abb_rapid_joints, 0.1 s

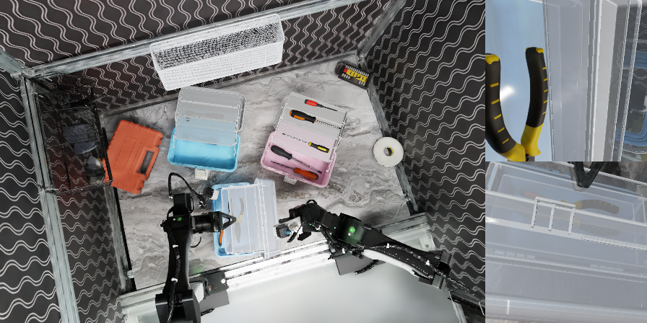R joints 50 62 48 -32 -16 -33, 163 -35 194, 21 70 -69, 97 -9 21, 0. L joints -8 86 51 -57 62 4, 210 127 144, -12 -87 -47, -8 -47 88, 18. Camera 212 85 1246, 17 -4 -98, -26 -97 0
T_ROB_R: MoveAbsJ [50.3,61.5,48.5,-32.5,-16.5,-33.1], vmax, fine, tool0;
T_ROB_R: g_MoveTo 0.0;
T_ROB_L: MoveAbsJ [-7.8,86.1,50.6,-56.9,62.0,3.5], vmax, fine, tool0;
T_ROB_L: g_MoveTo 18.5;

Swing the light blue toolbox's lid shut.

T_ROB_R: MoveAbsJ [52.4,64.1,52.3,-32.1,-12.2,-31.1], vmax, fine, tool0;
T_ROB_L: MoveAbsJ [-6.7,87.4,51.5,-61.1,62.1,7.5], vmax, fine, tool0;
T_ROB_L: g_MoveTo 14.2;
